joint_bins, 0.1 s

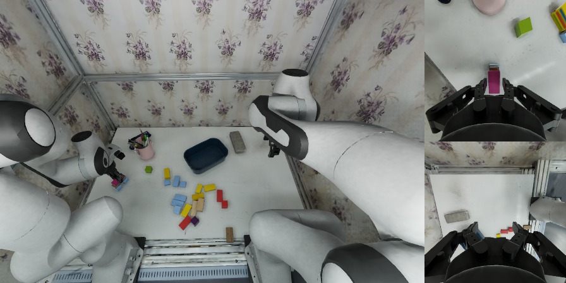R joints -1 -40 0 -154 -1 113 45, 328 -314 309, -3 -2 -100, -100 1 3, 85. L joints 40 -2 -23 -167 -3 165 3, 323 405 67, 0 0 -100, -48 -87 0, 39. Camera -124 -66 895, 64 -2 -77, -2 -100 1

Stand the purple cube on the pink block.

128 128 128 128 128 128 128 255 128 128 128 128 128 128 128 118
